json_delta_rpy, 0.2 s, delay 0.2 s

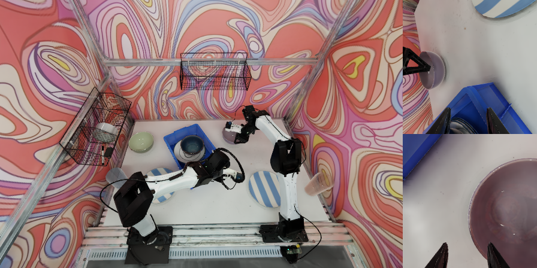R 479 -148 102, 13 35 -93, 94 -35 1, 39. L 269 -51 147, 51 -50 -70, -71 22 -67, 40. Camera -128 66 890, 64 0 -77, -1 -100 -1

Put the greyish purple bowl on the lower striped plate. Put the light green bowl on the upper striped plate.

{"right": {"position": {"x": 0.7, "y": 0.1, "z": -0.1}, "rotation": {"roll": 0.0, "pitch": -0.2, "yaw": 0.0}, "grip": 0.44}, "left": {"position": {"x": 14.4, "y": 25.0, "z": 2.4}, "rotation": {"roll": 0.2, "pitch": 3.0, "yaw": 5.5}}}
